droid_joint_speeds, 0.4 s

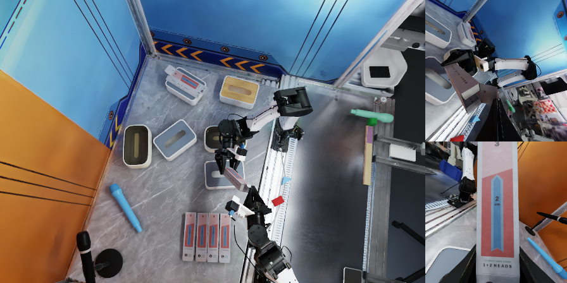R joints 25 92 34 44 -73 -43, 234 -25 169, -13 99 -8, 86 15 49, 48. L joints -44 43 46 -17 33 -50, 135 47 312, 21 -95 -21, -49 -29 82, 2. Camera 250 190 1299, 6 -28 -96, -98 -20 0

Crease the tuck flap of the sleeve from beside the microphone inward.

[0.01, -0.01, -0.01, 0.01, 0.03, 0.03, 0.61, 0.08, 0.02, -0.15, 0.26, 0.07, -0.07, 0.85]
